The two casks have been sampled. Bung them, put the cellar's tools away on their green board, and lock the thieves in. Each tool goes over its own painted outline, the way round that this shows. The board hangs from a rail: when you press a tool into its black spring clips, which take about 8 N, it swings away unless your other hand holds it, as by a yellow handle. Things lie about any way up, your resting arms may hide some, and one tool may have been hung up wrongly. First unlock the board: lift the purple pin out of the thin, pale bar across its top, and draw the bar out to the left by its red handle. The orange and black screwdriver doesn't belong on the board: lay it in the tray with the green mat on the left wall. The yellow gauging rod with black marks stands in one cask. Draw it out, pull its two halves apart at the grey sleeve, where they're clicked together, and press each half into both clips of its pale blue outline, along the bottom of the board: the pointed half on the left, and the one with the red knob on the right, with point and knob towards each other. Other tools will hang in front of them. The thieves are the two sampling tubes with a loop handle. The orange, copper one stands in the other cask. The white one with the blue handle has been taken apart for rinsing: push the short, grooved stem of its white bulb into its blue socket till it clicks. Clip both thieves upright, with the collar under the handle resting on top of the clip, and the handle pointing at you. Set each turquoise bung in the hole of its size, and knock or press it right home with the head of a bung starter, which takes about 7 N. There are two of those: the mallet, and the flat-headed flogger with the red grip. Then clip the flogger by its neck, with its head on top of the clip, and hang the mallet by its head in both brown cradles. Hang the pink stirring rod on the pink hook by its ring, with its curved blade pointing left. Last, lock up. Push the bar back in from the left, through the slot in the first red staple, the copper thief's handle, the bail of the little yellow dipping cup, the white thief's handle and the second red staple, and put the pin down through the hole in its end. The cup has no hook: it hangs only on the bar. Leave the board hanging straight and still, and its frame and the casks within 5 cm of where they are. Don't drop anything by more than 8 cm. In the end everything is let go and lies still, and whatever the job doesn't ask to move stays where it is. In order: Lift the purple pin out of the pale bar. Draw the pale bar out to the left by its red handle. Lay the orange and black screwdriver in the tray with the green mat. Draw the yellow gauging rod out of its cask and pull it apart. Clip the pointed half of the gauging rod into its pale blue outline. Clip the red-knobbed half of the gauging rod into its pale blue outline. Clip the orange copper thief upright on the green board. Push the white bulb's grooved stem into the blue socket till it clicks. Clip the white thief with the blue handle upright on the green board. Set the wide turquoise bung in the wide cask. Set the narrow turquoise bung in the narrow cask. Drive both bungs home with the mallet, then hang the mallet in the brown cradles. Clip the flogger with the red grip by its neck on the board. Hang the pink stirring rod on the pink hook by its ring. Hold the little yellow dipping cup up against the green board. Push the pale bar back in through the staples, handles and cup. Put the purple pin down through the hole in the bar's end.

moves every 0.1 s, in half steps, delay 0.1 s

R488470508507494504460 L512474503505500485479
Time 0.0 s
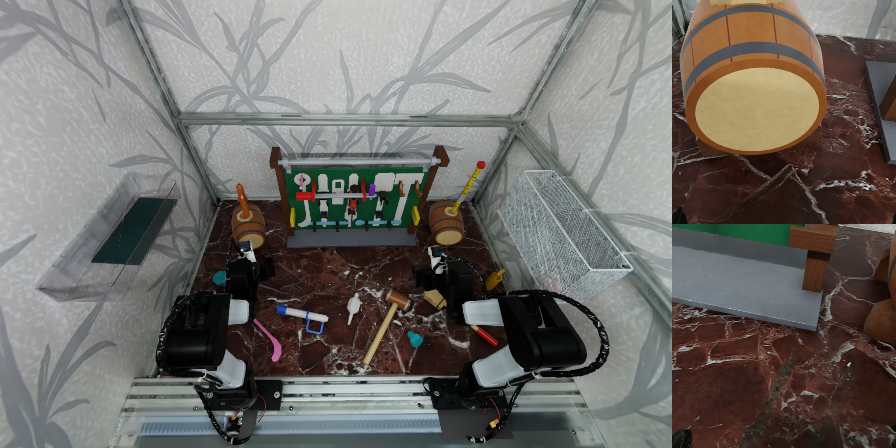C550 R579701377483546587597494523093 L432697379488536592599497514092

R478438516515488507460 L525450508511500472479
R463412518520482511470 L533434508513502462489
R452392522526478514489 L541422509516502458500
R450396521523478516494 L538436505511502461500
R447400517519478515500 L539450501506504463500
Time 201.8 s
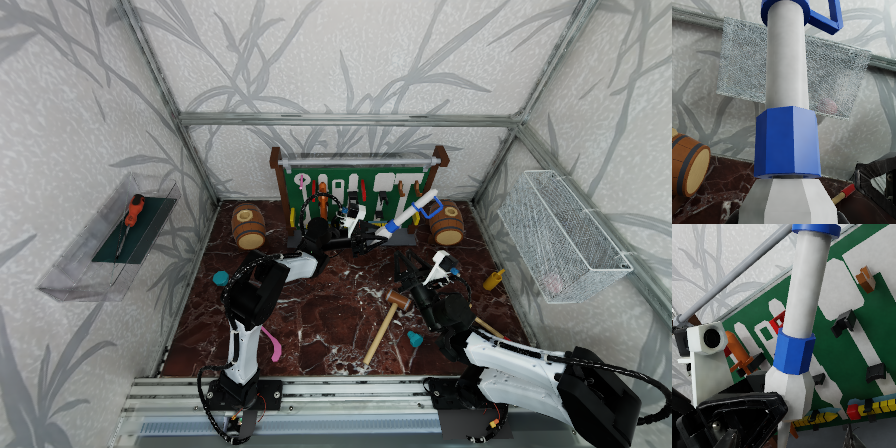C550 R546649354466478592574554540049 L536653370599485503499478402037

R526448520509516523500
R526448520510516521500
R526448522510516519500
R527452518510514519500
R528454513511514517500
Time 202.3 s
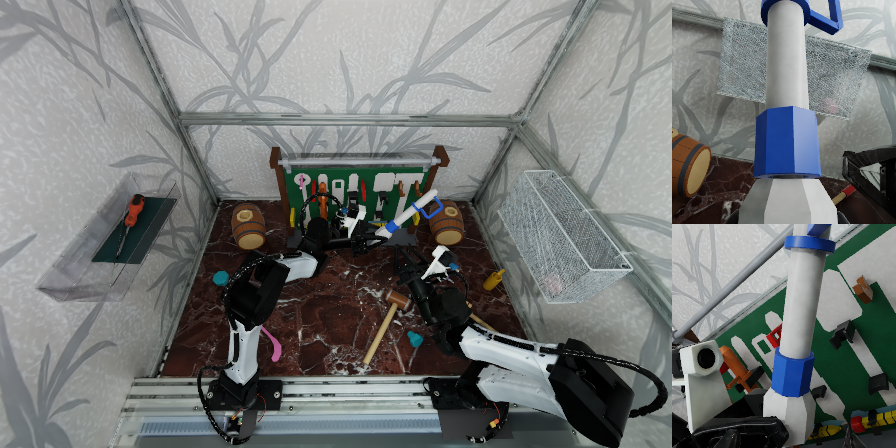C550 R545647357469478592573557538049 L536653370599485503499478402037

R527454506511512517500
R527454506511512517500
R527454506511512517500
R527456506511514517500
R524462503509512514500
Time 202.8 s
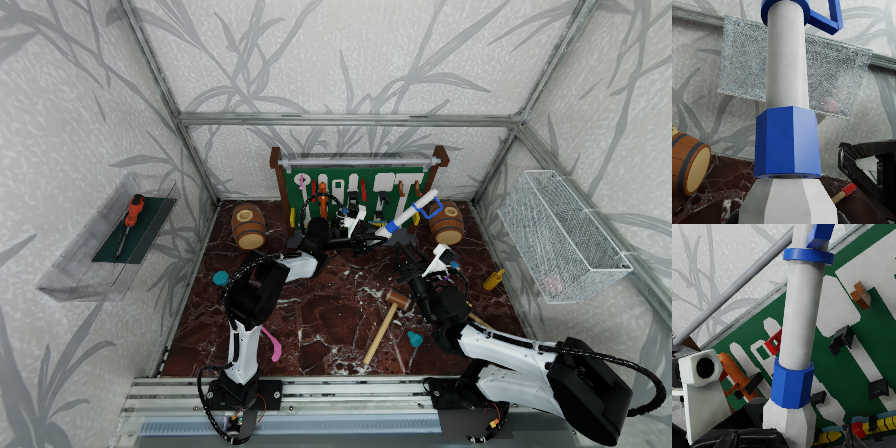C550 R546645358471476593572558538049 L536653370599485503499478403037

R518476502506508510500
R510490500503504505500
R504496501
hold
hold
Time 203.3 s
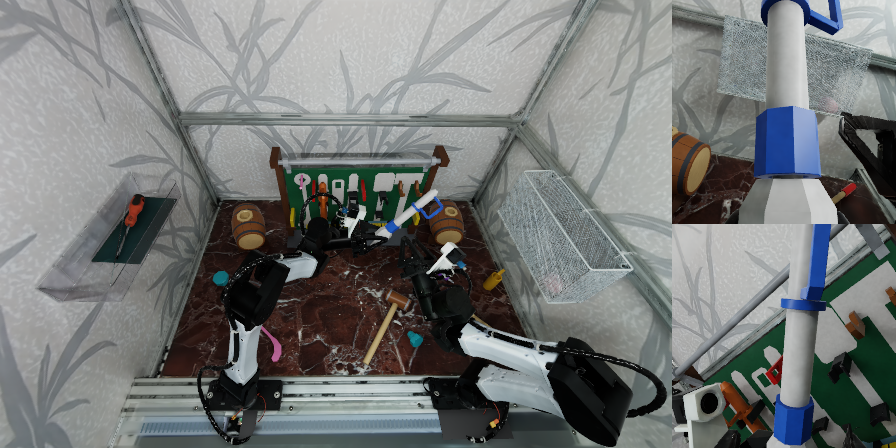C550 R549641359477471593570561536049 L536653370599485503499478403037

hold
hold
hold
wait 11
R496498520500492502500
R495494542501486506500
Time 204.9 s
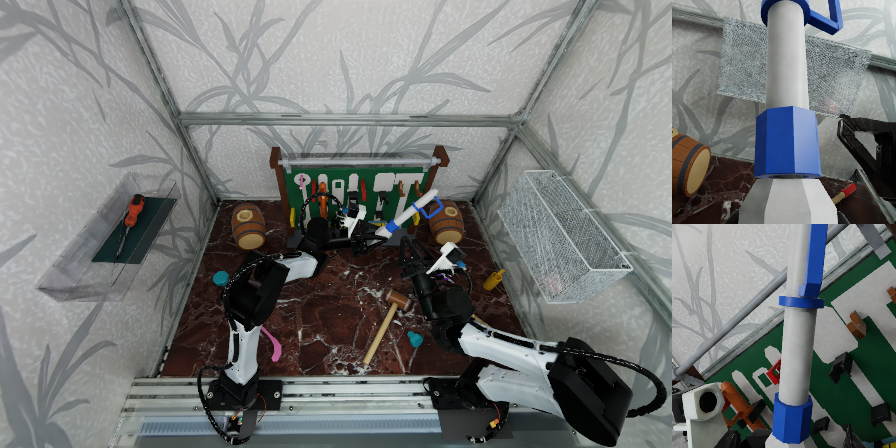C550 R549641359477471593570561537049 L536653370599485503499478402038

R489490557500482508500
R480490553502478509500
R478486534505478507500
R481482522505484507495
R482478516507490506495
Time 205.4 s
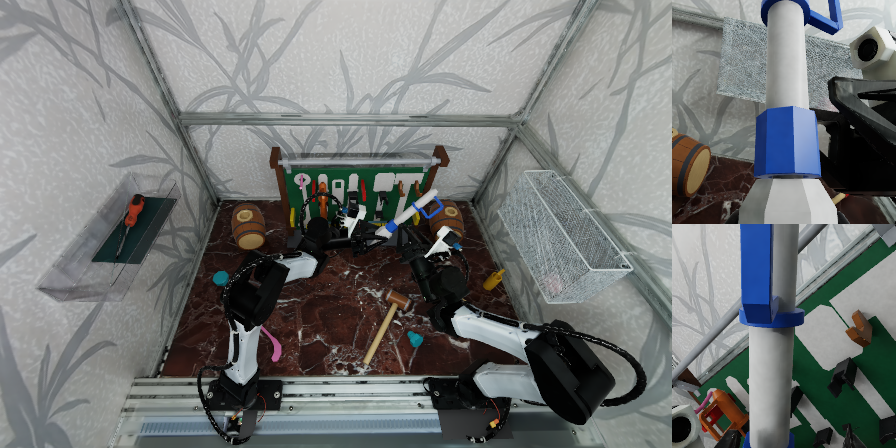C550 R548641370471472592566563540048 L536653370599485503499478402038

R486476515507494506500
R490482516505496503500
R498486508
R498486508
R496488509
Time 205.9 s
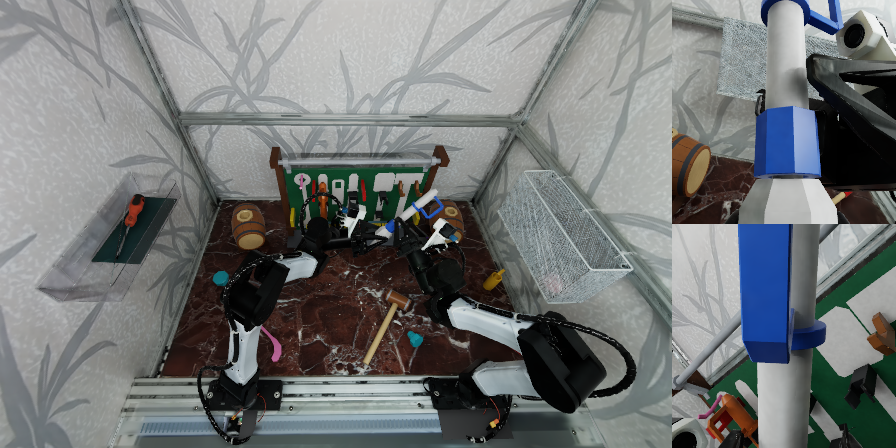C550 R546639374468470590564564544045 L536653370599485503499478402038

R495488513
R496488516
R500492510
R501496506
hold
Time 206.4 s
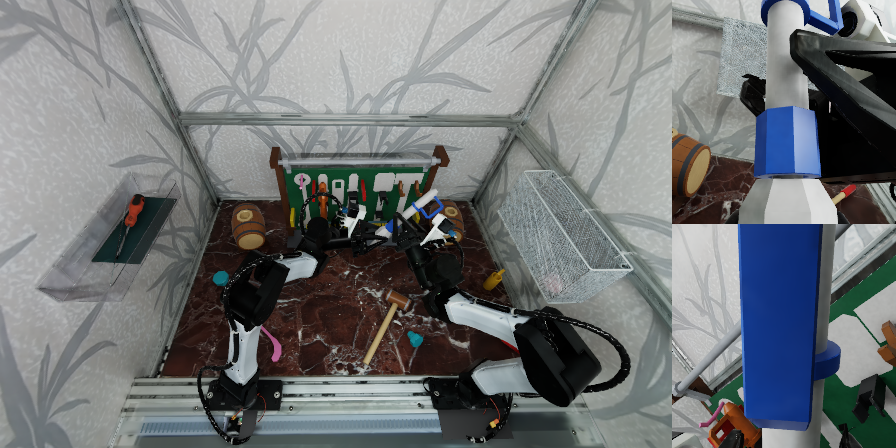C550 R545637376468469589563563545045 L536653370599485503499478402038

hold
hold
R502500500500502502460
R502500500500502502460
R502498500502502502477
R502498500502502502480
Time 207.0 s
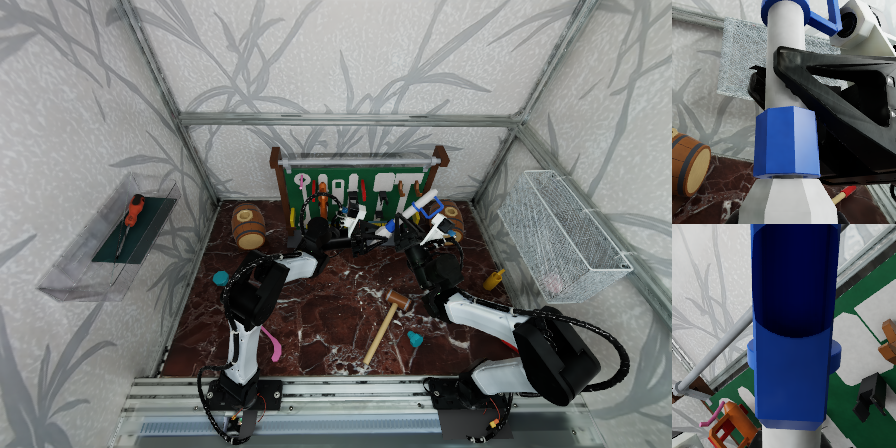C550 R545637376467469589563564545021 L536653370599485503500478402037

R502498500502502502480
R502498498500502500480
hold
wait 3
L498502500500500500520
L498502500500500500520
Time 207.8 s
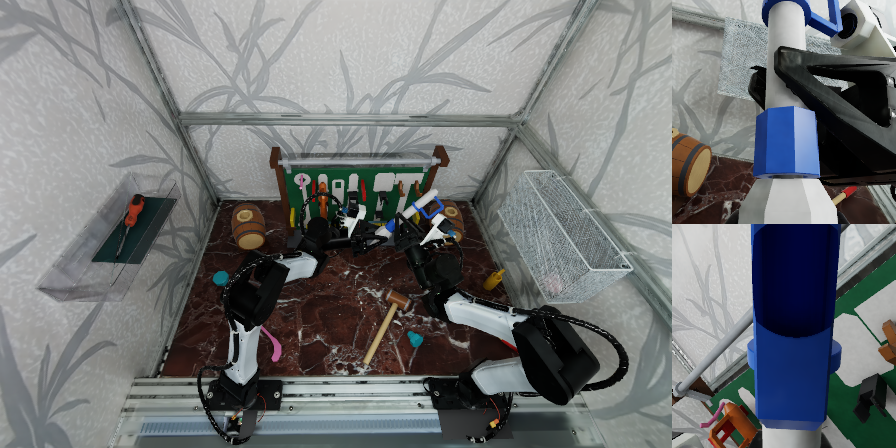C550 R545637376468469589563564545021 L536653370599485503500478402038

L498502498500500500519
R501494496 L500504500
R499488496 L500508502
R499488496506498501490 L502510502
R499488496506498501490 L484514500
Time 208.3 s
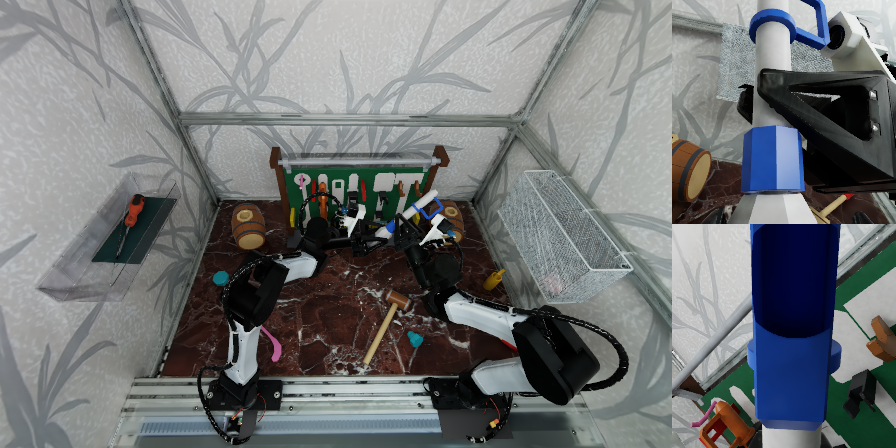C550 R545639377469471591564564542021 L536651369599484503499480402056

R499488496 L467516501
R499488496 L449518501
R499490496 L434512503
R499492496 L432504503
R498496498 L437500498502500498500
L444494495502500500500
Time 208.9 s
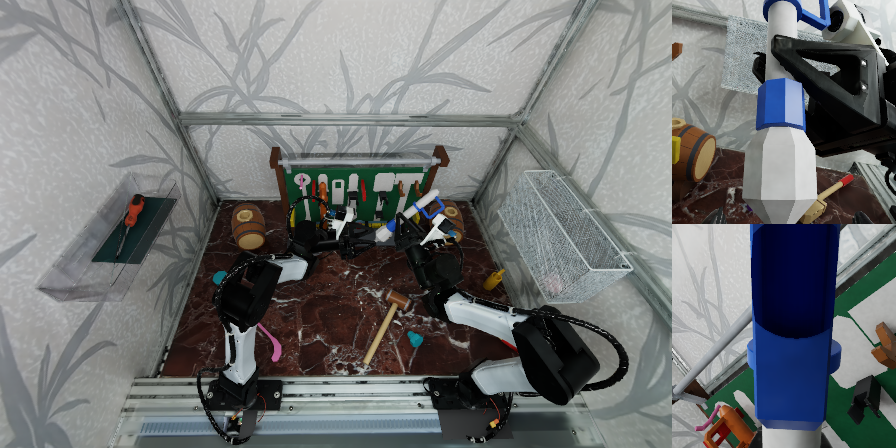C550 R546637377469469590563564543021 L527654369599485503500479402056

L448494496500498502500
L433486497497494503500
L422480499497492505500
L436486500495492505500
R483512511498506491490 L434490501492492506500
